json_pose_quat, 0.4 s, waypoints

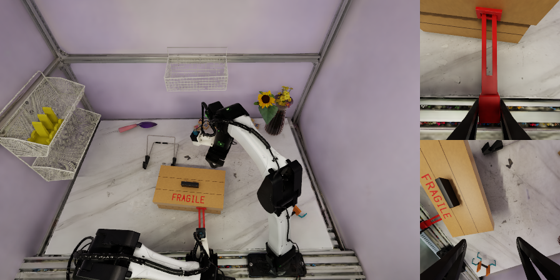R 336 -100 210, 6 14 -99, 93 -37 0, 80. L 43 -41 45, 64 0 -77, 1 -100 1, 30. Camera -125 -61 881, 63 -2 -77, -2 -100 0
{"right": {"position": [0.336, -0.100, 0.210], "rotation": [0.042, -0.826, -0.559, -0.063], "gripper": 0.080}, "left": {"position": [0.043, -0.041, 0.045], "rotation": [0.002, 0.941, 0.004, 0.337], "gripper": 0.030}}

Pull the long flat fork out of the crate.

{"right": {"position": [0.336, -0.100, 0.211], "rotation": [0.041, -0.828, -0.557, -0.059]}, "left": {"position": [0.029, -0.026, 0.055], "rotation": [0.016, 0.956, -0.025, 0.291], "gripper": 0.019}}
